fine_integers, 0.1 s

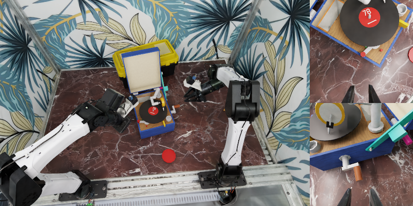R 382 -200 110, -4 81 -58, 99 -5 -14, 28. L 239 95 179, 33 -36 -87, -74 -68 0, 23. Camera -139 -7 882, 55 -3 -84, -8 -100 -1
38211,-20019,10991,-17145,-15248,-7353,2771,23880,9481,17915,26157,-11538,6897,2253

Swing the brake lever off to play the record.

38213,-20019,10996,-17142,-15258,-7368,2774,23868,9495,18156,26111,-11530,6979,2150
